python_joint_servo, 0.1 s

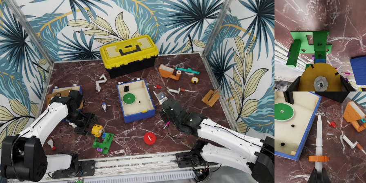R joints 44 52 30 -22 25 2, 244 -168 135, 75 14 -65, 40 -88 26, 10. L joints -10 75 48 -67 28 -80, 161 195 100, -17 -45 -88, 94 -33 -2, 60. Camera -139 -7 882, 55 -3 -84, -8 -100 -1
right.servo_j([0.776, 0.908, 0.518, -0.388, 0.443, 0.041])
right.gripper.move(0.010)
left.servo_j([-0.175, 1.304, 0.834, -1.177, 0.492, -1.404])
left.gripper.move(0.060)

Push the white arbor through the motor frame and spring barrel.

right.servo_j([1.033, 0.975, 0.519, -0.237, 0.405, 0.059])
right.gripper.move(0.000)
left.servo_j([-0.175, 1.304, 0.834, -1.175, 0.492, -1.404])
left.gripper.move(0.018)
